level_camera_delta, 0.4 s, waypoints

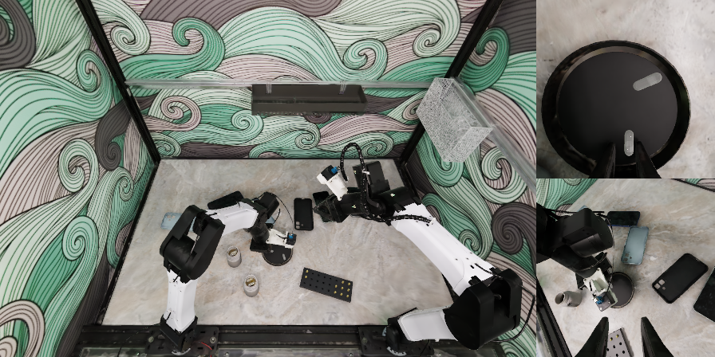R 157 666 448, -66 67 34, 65 29 70, 30. L 3 887 421, 25 97 -4, -17 0 -99, 20. Camera 908, 0 77 64, 100 0 0

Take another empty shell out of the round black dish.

R500500500500500500501 L494499498501501499501
